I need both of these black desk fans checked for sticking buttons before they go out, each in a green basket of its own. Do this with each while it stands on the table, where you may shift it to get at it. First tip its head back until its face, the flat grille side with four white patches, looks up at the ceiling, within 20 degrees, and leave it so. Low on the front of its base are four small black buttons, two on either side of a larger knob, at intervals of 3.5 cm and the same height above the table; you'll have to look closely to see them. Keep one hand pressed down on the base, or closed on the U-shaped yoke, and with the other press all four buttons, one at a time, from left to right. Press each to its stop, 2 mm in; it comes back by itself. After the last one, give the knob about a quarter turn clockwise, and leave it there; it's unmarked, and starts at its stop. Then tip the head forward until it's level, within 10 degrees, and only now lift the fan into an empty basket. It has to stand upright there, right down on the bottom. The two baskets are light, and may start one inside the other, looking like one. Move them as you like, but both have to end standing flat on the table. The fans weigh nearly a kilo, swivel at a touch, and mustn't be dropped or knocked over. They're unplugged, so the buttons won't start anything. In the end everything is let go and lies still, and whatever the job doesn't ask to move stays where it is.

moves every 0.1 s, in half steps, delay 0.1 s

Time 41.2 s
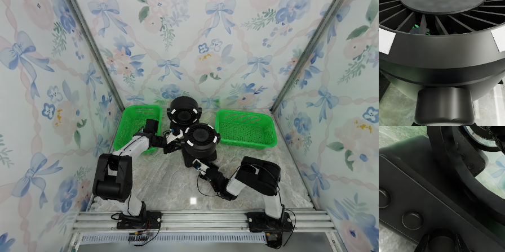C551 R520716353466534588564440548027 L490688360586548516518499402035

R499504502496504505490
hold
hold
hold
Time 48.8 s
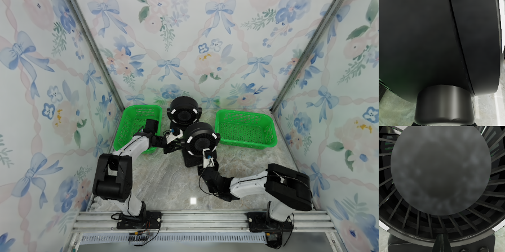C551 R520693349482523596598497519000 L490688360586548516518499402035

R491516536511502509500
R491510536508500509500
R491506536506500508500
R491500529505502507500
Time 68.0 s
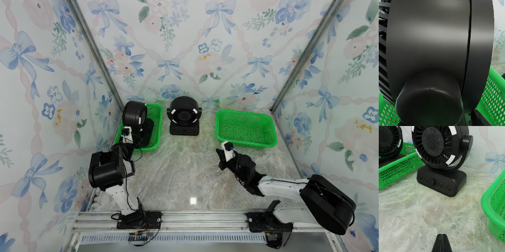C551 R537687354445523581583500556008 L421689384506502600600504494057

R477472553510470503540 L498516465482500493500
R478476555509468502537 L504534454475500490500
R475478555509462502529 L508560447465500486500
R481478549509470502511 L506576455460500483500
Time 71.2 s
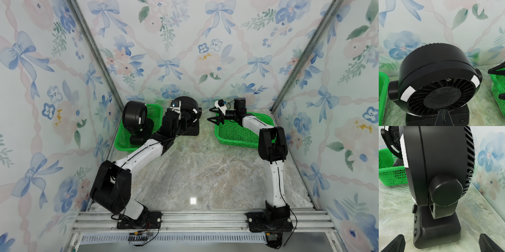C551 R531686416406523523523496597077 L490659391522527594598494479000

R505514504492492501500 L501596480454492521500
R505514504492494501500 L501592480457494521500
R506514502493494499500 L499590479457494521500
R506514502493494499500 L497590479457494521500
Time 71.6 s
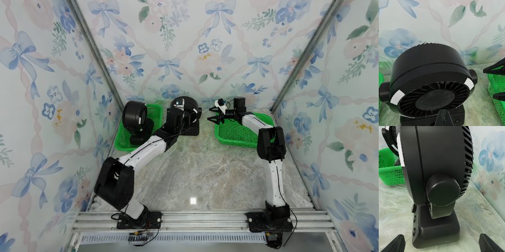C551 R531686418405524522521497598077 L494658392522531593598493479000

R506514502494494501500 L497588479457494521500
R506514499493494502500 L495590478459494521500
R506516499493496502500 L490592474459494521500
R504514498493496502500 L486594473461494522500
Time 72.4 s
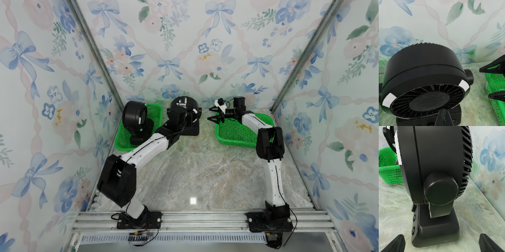C551 R531686418405524520520497598077 L496659393522534592598493480000

R504508498 L483586473465496520500
R501504498 L482578472468496520500
L483566473472498518500
L485558474474498515500
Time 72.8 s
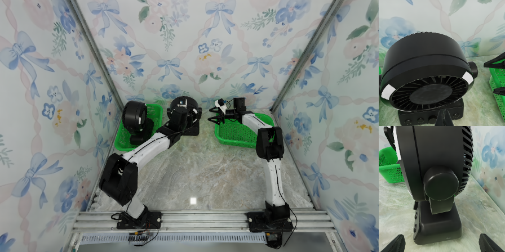C551 R532688418405524518519500598077 L496663393519539590598495482000

L487550479479500513500
L488540483481500510500
L491532485486500507500
L495522491491500505500
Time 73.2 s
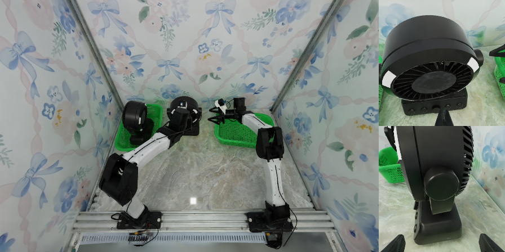C551 R532688418405524518519500598077 L494667391516546587598498483000

L497512495495500503500
L498506496
hold
hold
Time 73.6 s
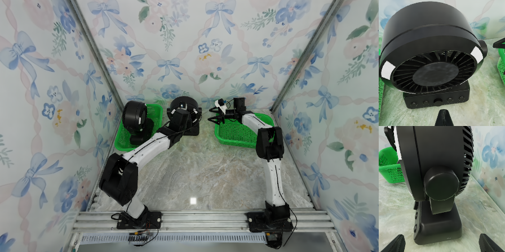C551 R532688418405524518519500598077 L494669390515550585599499483000

hold
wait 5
R485500506502494501500 L501498506
R467504512503488500500 L501498508
R457508511500486500500 L500496513
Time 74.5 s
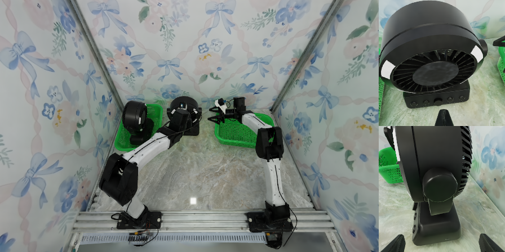C551 R531687420405524518518498598077 L494669389515550585599499483000

R450520501496484499500 L500496516
R445526485490486500500 L499492520
R444522483490490500500 L499492523
R449520484490494500500 L500492526
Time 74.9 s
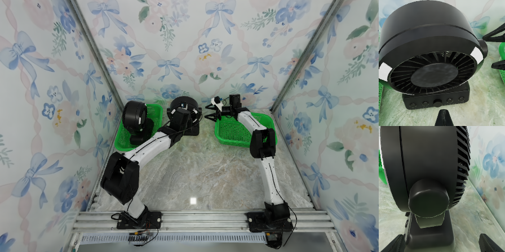C551 R525687423404523514513494599077 L495670391515550585599499483000

R454512490491496498500 L500494526
R467508496493500499500 L497496526
R478508498493500499500 L494496526
R490512497491502498500 L495496525
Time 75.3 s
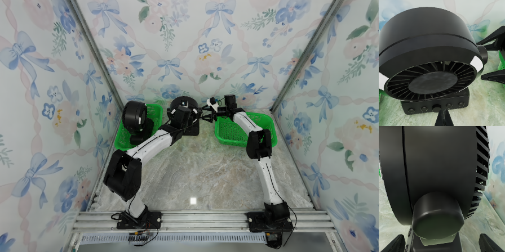C551 R519688422403522511510495599077 L495669394515550586599499483000

R493512499494502498500 L495496522
R493512499494502498477 L496498520
R493512499494502498477 L495498519
R494512498494502498488 L496500517
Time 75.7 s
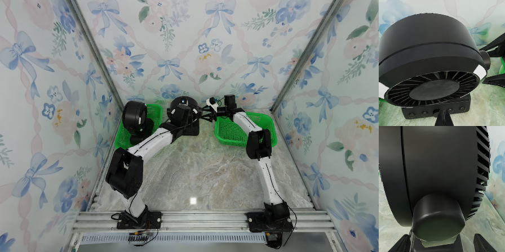C551 R519688422403523511510496599060 L495669396515549586599499484000

R494510498 L494500516
R497508497497500497460 L494502526
R498506499498500499460 L495502537
R500506500498500499466 L493496543
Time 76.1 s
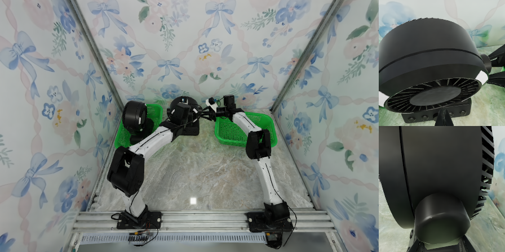C551 R518689421403523510510498599035 L495668399515548586599498484000

R500506500498502499466 L493492540
R500506500498502499466 L493486540
R500506500 L491484542
R500506500 L490490554496502505500
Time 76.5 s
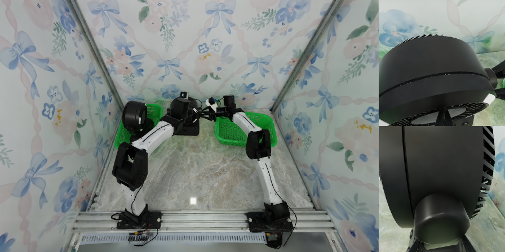C551 R518689421403523511510498599035 L495666406515548586599498484000

R502506501 L488498565493502505500
R500506500 L487516572491504505500
R500504500 L487536572488504505500
R501504498 L486552561485506506500
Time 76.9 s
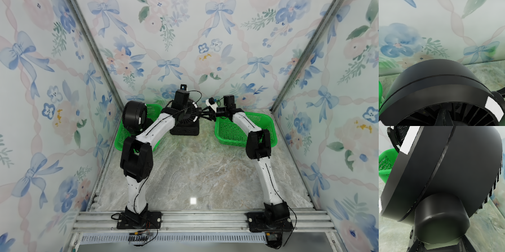C551 R518689421403523510510498599035 L495663417513548587599499485000

R501504498 L489564551482506506500
R501504498 L489572535481506508500
R501504498 L490574528481506508500
R501504498 L490576518479506506500
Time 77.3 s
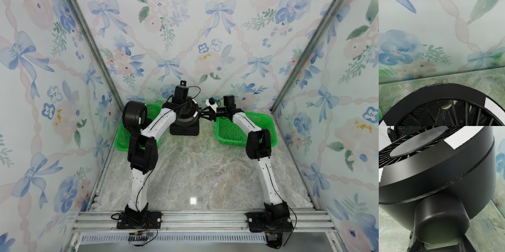C551 R518689421403523511510498599035 L494665426513548586599499485000

R501504498 L490578515479506506500
R501504498 L491578511479506506500
R501504498 L492578506479506506500
L493580505478506508500
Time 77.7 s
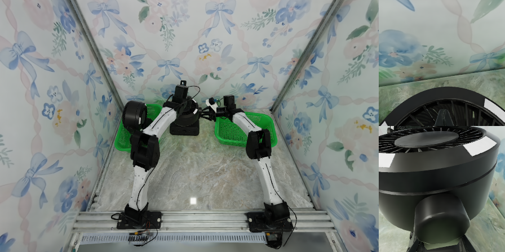C551 R518689421403523511510498599035 L494667430513549586599499485000

L493582505478506508500
L493576499479506506500
L491576495479506506500
L489576494479504506500
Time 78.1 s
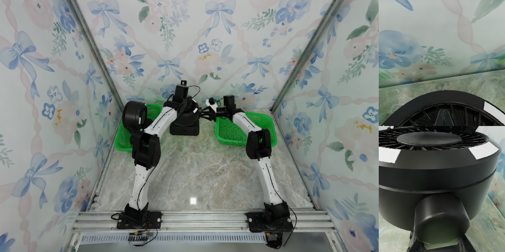C551 R518689421403523511511498599035 L494668431514549586599500485000

L489576494479504506500
L490552487481504505500
L492526478483504504500
L493498468487504503500
L493470461490504502500
L494442451494504501500
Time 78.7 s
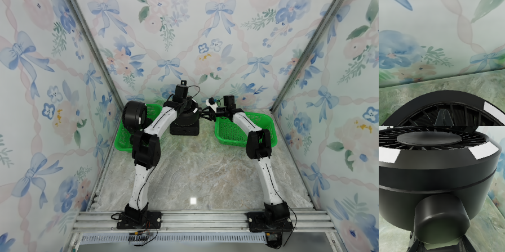C551 R518689421403523511511498599035 L494668431514550586599500484000

L493440455
L486426442503504505500
L482412431511506509500
L479404418514510514500
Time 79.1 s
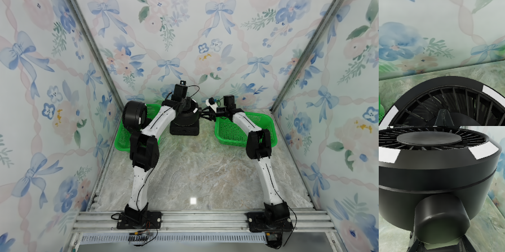C551 R518689421403523511511498599035 L492667425513555582599502483000

L478406414518512520500
L473422413518512525500
L467442411517514530500
L477450440518510522500
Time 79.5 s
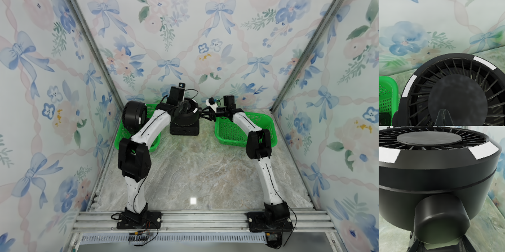C551 R518689421403523511511498599035 L488661412512556582597512477000

L477454442519510524500
L476456438522512526500
L472464427520514529500
L472468427520514532500
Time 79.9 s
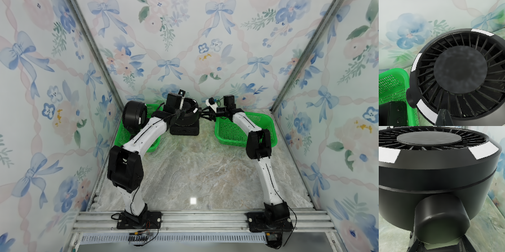C551 R518689421403523511511498599035 L484663401510557582592526471000

L475474433523516535500
L482482446523514529500
L484500456520514532500
L487510466522516533500
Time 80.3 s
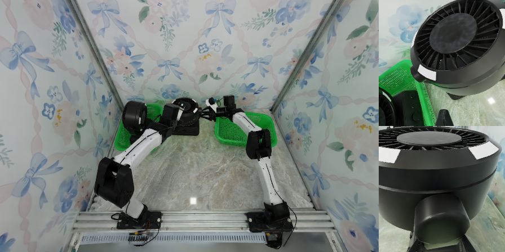C551 R518689421403523511511498599035 L480667389507556582584542464000

L489506473523514529500
L492512481523514529500
L496514492525514529500
L499516494524514528500
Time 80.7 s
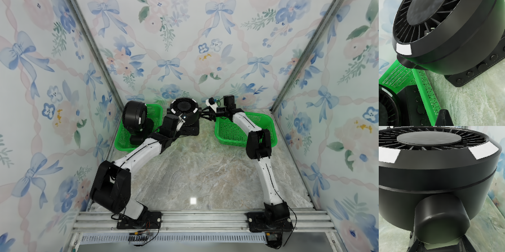C551 R518689421403523511511498599035 L477678384505556583571556458000

L502524501524514528500
L505526512524514528500
L508540519524514528500
L506524518519510521500
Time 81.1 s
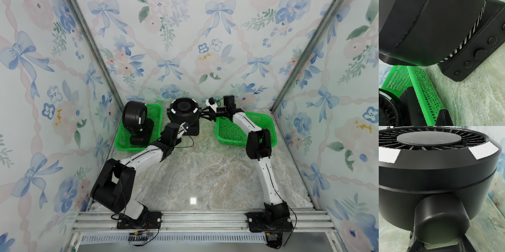C551 R518689421403523511511498599035 L477688382503553584558568455000

L505524522519508521500
L507520532522510521500
L506540536519510524500
L504536527515508520500
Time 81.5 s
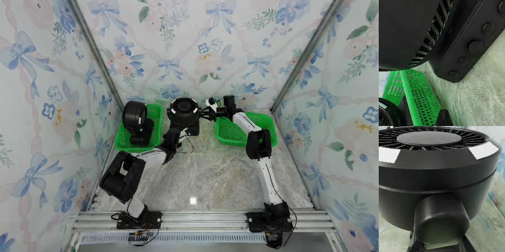C551 R518689421403523511511498599035 L477699385501551586546576454000

L498526534515508520500
L494510545517506517500
L492512548517506517500
L490508546514504514500
